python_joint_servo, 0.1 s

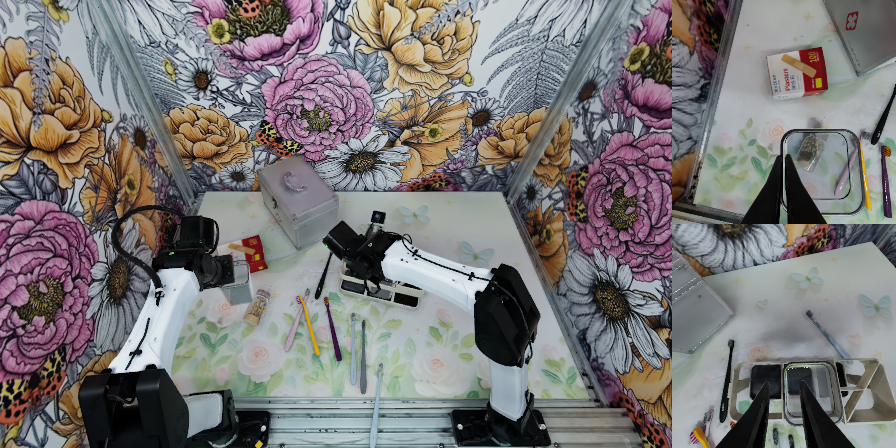R joints 49 113 93 -51 38 59, 367 -42 159, 65 -22 -73, -30 -95 2, 32. L joints 5 73 60 -49 -4 -5, 303 343 173, 46 11 -88, 19 -98 -2, 5. Camera -140 55 883, 65 0 -76, 0 -100 0
right.servo_j([0.861, 1.966, 1.626, -0.888, 0.672, 1.028])
right.gripper.move(0.032)
left.servo_j([0.092, 1.267, 1.041, -0.859, -0.073, -0.080])
left.gripper.move(0.005)

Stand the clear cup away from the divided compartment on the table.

right.servo_j([0.862, 1.966, 1.626, -0.888, 0.674, 1.028])
left.servo_j([0.209, 1.211, 0.988, -0.795, -0.037, -0.038])
left.gripper.move(0.000)
